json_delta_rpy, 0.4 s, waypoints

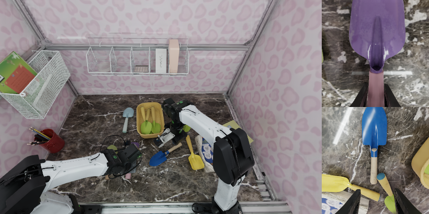R 300 -123 120, -4 8 -100, 83 55 1, 51. L 203 102 28, 29 -4 -96, -1 -100 4, 22. Camera -45 -59 803, 64 -1 -77, -1 -100 0

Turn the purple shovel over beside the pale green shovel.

{"right": {"position": {"x": -2.4, "y": -0.9, "z": 0.4}, "rotation": {"roll": -0.3, "pitch": 0.7, "yaw": 0.3}}, "left": {"position": {"x": -1.4, "y": 10.3, "z": -5.5}, "rotation": {"roll": 2.3, "pitch": -0.5, "yaw": 0.5}, "grip": 0.00}}
